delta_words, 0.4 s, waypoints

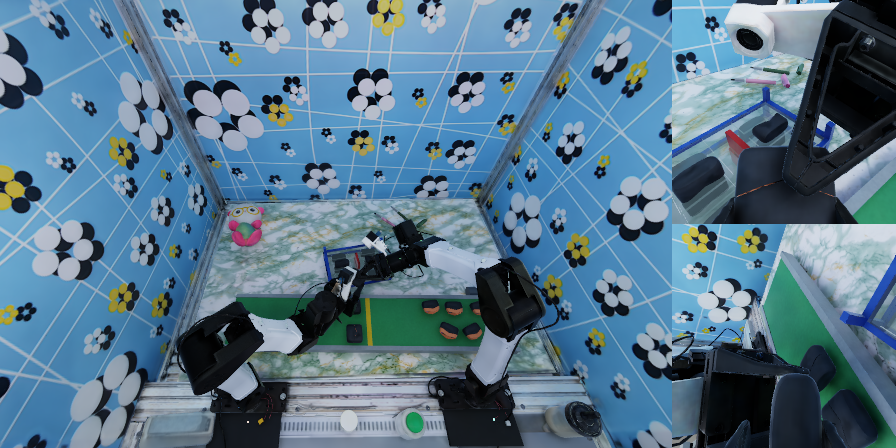R 72 744 406, -91 36 -21, 27 89 37, 38. L 47 760 391, 57 24 79, 81 -1 -58, 52. Camera 893, -1 77 63, 100 1 0

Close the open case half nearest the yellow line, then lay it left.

R right 29 up 11 away 25 tipaway 4 cw 3 tipright 6 open 27 L left 5 down 2 near 4 tipnear 3 ccw 3 tipleft 1 close 14
